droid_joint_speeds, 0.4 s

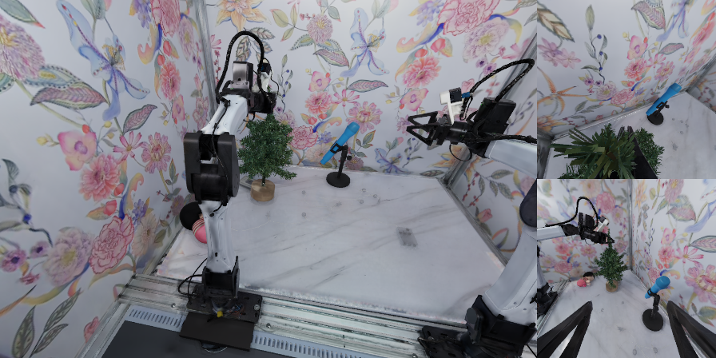R joints -5 106 94 7 -77 -4, 469 -189 379, 34 94 0, 94 -34 -3, 94. L joints 4 102 109 -26 28 4, 526 262 402, 87 -40 -29, -39 -92 6, 5. Camera -261 136 653, 79 14 -59, 18 -98 0

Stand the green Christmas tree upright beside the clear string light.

[0.00, 0.00, 0.00, 0.00, 0.00, 0.00, 0.00, 0.00, 0.09, 0.33, -0.18, 0.02, -0.02, 1.00]
